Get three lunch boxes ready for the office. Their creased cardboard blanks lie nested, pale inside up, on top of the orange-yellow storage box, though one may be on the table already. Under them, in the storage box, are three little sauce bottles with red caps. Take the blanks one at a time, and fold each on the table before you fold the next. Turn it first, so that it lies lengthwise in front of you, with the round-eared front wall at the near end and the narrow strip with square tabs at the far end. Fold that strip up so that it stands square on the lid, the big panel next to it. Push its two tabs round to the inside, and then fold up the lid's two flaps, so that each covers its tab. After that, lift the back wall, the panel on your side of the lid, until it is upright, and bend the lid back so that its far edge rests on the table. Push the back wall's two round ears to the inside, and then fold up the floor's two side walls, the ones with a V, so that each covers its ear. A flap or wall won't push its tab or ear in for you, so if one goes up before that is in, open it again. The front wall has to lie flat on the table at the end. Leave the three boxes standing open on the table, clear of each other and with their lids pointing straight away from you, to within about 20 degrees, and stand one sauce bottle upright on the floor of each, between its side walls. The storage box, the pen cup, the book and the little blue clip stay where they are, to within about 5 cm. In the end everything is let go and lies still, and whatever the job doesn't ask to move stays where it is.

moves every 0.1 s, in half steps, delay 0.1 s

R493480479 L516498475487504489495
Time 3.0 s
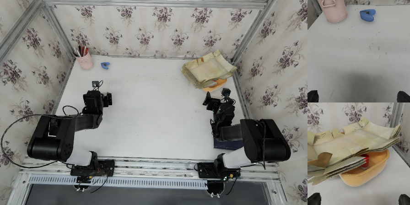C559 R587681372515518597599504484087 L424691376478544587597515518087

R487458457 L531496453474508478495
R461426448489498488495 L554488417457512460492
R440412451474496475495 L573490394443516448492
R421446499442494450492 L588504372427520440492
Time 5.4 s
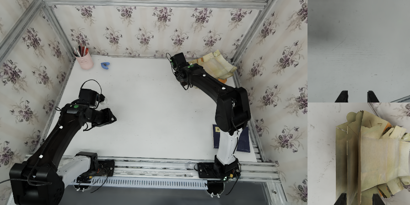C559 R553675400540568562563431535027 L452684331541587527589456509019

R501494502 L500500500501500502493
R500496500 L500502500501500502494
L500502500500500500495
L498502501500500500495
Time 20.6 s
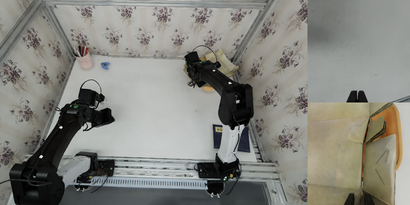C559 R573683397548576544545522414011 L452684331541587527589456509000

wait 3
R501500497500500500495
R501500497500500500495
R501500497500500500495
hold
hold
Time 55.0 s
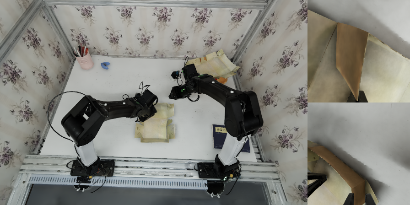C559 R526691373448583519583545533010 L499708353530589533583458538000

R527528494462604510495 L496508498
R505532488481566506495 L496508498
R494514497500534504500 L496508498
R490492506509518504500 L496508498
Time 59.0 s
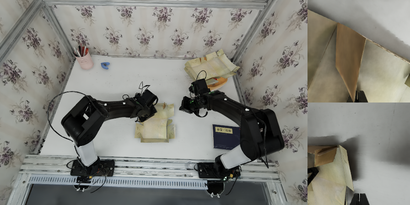C559 R538696355454586524586550488000 L499708353530589533582458538000

L496508498
R499526498 L496508498
R495550499500504500500 L496508498
R488562502 L496508498
R482556513 L496508498
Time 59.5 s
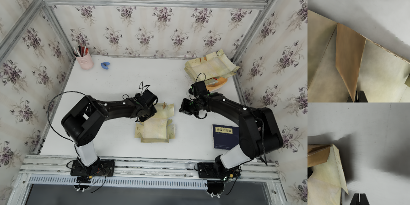C559 R538702354455586522586549486000 L499708353530589533582458538000

R475530521507504501500 L496508498
R472512523510502501500 L496508498
R471500514509504500500 L496508498
R472496507507504501500 L496508498
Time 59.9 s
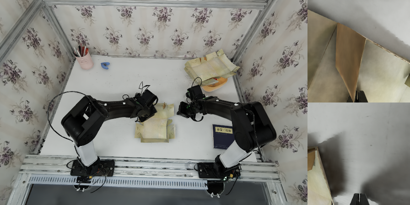C559 R535708354454586521586549486000 L499708353530589533582458538000

R471490502504504500500 L496508498
R473484501 L496508498
R475476505503506498500 L496508498
R474466508503506498500 L496508498
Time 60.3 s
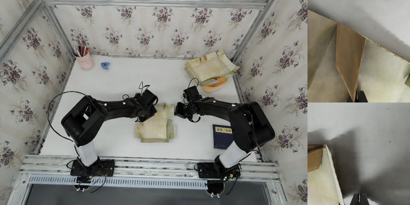C559 R531708353454586522586549487000 L499708353530589533582458538000

R475460512504506500500 L496508498
R474458515505504501500 L496508498
R476462514505504501500 L496508498
R476468511504504500500 L496508498
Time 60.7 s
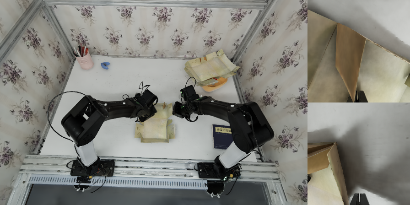C559 R528706353454586522586549486000 L499708353530589533582458538000

R474472510506504499500 L496508498
R472472511506504499500 L496508498
R479476512504504500500 L496508498
R486478512504504500500 L496508498
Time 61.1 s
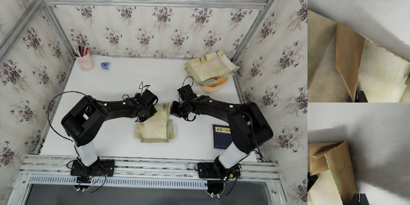C559 R525704353454586522586549487000 L499708353530589533582458538000

R510470513504504500500 L503482498
R528462512 L510458501498502504500
R533428506505504497529 L501424502
R531390501508502498529 L490394503
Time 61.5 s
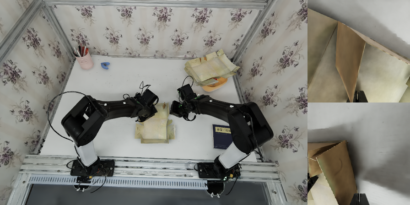C559 R527704353455587521586548485005 L500706353529590533583460538000

R505394493515496482526 L446392498
R491418484519492464508 L411396493
R486464476519492445500 L380418495501512497500
R486490471518494435500 L371444488498522497500
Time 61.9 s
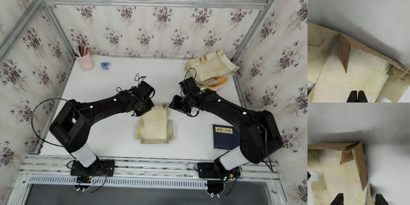C559 R526690353460588527590543492035 L493692355529589535582458539000

R493500483523498432500 L377482487498546492500
R497506495525502431500 L390502489501566486500
R508516507523504443500 L435522491503566485500
R514518517519508457500 L480528489507558484500
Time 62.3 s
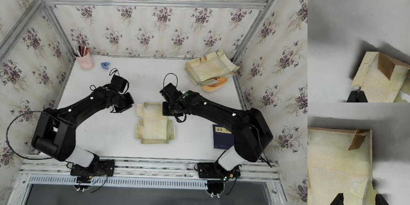C559 R520691348484594532599515504035 L469692356533590529585458532000

R521514525515510473500 L520522486508546486500
R515506526514510485500 L527514494509530488500
R508494523512508493500 L524494505510518490500
R504488519511506496500 L518482511511512491500
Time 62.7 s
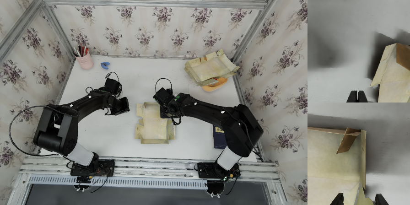C559 R522696349498594535600501504035 L467699353541589521588456518000

R503490517510506497500 L514480508509510492500
R503490514508506498500 L513482506508508493500
R503490514508506498500 L512482505505508493500
R502490512508504498500 L511482503505508493500
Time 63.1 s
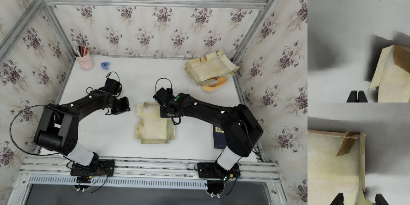C559 R522695349498593536600501503035 L468699354542588522588455515000

R501490511508504498500 L511484503503506494500
R499492510506504499500 L506486503504504495500
R497492506 L505486504
R496494505 L501488506
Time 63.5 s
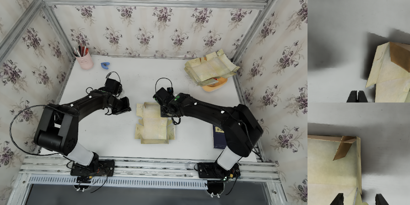C559 R523695351500592539600499501035 L469698354544587521587452513000

R496496500 L501488506
L501488506
L501490506
L499494503
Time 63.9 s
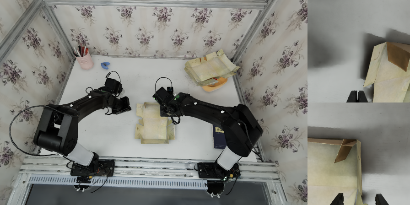C559 R522694351500592540600499501035 L469697354545586522587452511000

hold
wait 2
R499508503 L504522502
R499516507 L509542504
R498532513 L514556504
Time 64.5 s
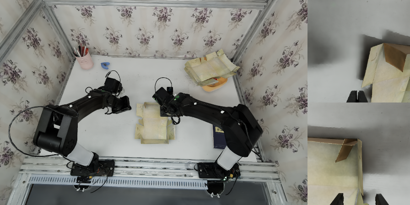C559 R522694351500592540600500501035 L470696355546586524587451510000

R500544516 L515570498495498503500
R502544515497500499495 L516564496495498503500
R506540510497500499495 L515552498
R510532506 L507538501497496502500
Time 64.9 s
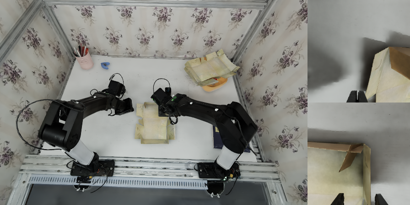C559 R520699354500591541600500501032 L473703356546586523587451509000

R512528505 L501530497495494503500
R512522500496498498495 L495526496495494503500
R512520498496498498495 L494526494495494503500
R514518497496498498492 L493526492493496504500
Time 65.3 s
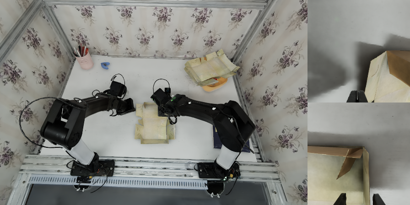C559 R519700355499591541600501501028 L474704357547585524586450508000

R516518496495500499492 L494526490493496504500
R516518496494500497492 L494524490493496504500
R516518496494500497492 L495516491495498503500
R512516493494498497492 L498508497
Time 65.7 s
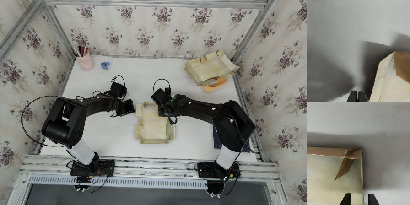C559 R520701355499591541600501501017 L473706356545586523587451511000

R508512493496498498495
R502506496
hold
hold
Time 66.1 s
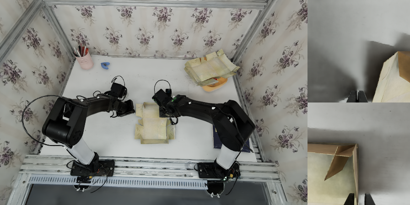C559 R521703354500592539600499502011 L473707356545586523587452512000

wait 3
R500500500500500500495
R500498500500500500495
R500498500500500500495
hold
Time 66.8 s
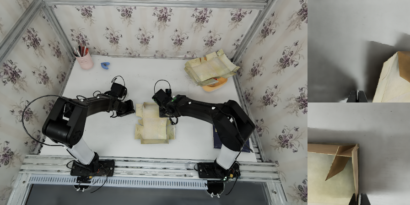C559 R521703354500592539600499502002 L473707356545586523587452512000

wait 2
R500500500500500500506 L510498497
L519498494
L524492493
L523484496
L520476503
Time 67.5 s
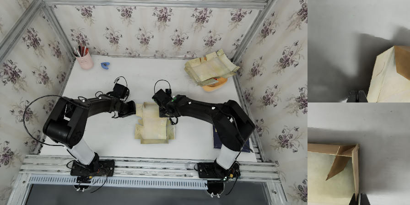C559 R521703354500592539600499502002 L476707354545587521587452510000

L522468506
L527462507
L527460507
L523464508
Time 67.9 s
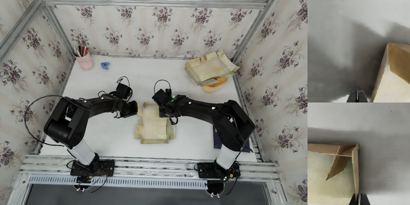C559 R521703354500592539600499502002 L479706353544587520588453511000

L518468508
L512472509503496498500
L509472511506496499500
L504474511506496499500
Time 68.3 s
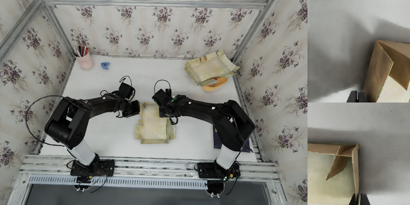C559 R521703354500592539600499502002 L482705353544587520587453511000

L502476512506498499500
L501476511505498497500
L502474512505498497500
L510476510
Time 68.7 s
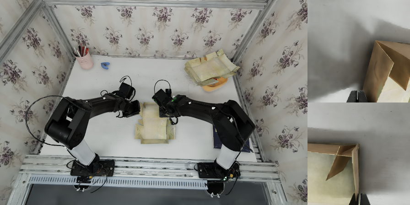C559 R521703354500592539600499502002 L482704353544587521587453512000

L518484508
L515494503
L508502498
L485490502
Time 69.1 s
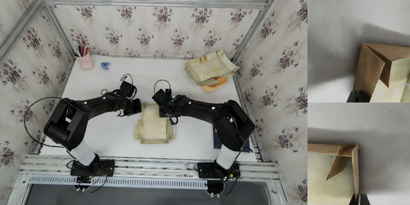C559 R521703354500592539600499502002 L484702354545586523587452511000

L468478504
L463454491513508523500
L462432478525516543500
L483430443529522555500
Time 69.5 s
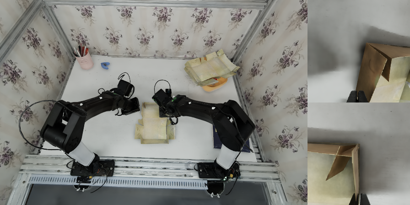C559 R521703354500592539600499502002 L480697354541587525589455511000

L498442411526522559500
L509478387514512545500
L515500381505500534500
L521514382498490522500
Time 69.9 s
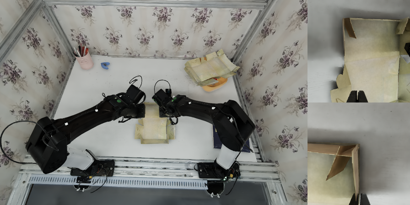C559 R521703354500592539600499502002 L487685340529589534596473490000

L524522380496486516500
L528528383496484514500
L530530386499482510500
L516544419500480509500
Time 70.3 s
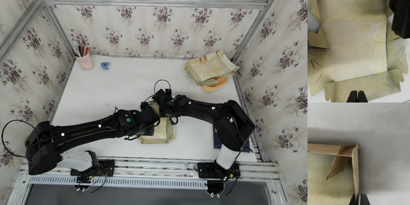C559 R521703354500592539600499502002 L496685318526591533597477487000

L504560454500480509500
L490564487500480509500
L489558497502486508500
L494536501505490504500
